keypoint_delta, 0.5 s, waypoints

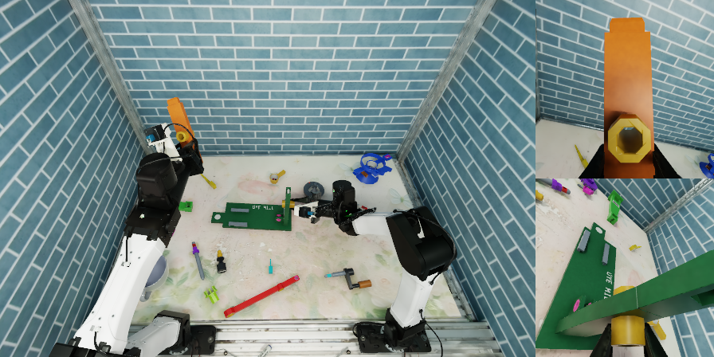R 97 777 524, -89 30 35, 3 -71 71, 26. L -204 476 507, 5 5 100, 94 -34 -3, 38. Camera 903, 1 77 64, 100 -1 0

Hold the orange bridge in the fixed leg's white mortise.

R534498475505493521506515499 L500500500487505500513495500
